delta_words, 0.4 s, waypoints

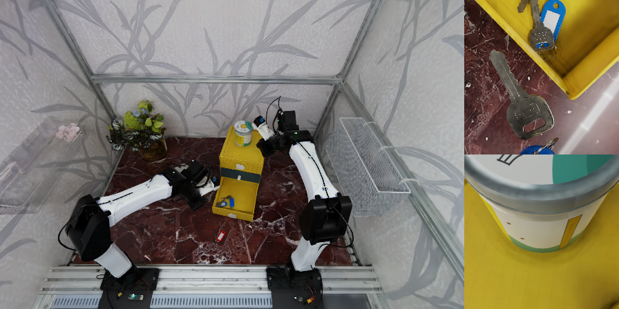R 119 622 565, -47 71 53, 75 -1 67, 0. L -120 774 381, 25 96 14, 53 -1 -85, 21. Camera 887, 1 77 64, 100 -1 0

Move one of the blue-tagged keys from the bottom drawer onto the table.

R tipaway 0 L left 45 down 63 near 3 tipaway 2 cw 2 tipright 2 close 21
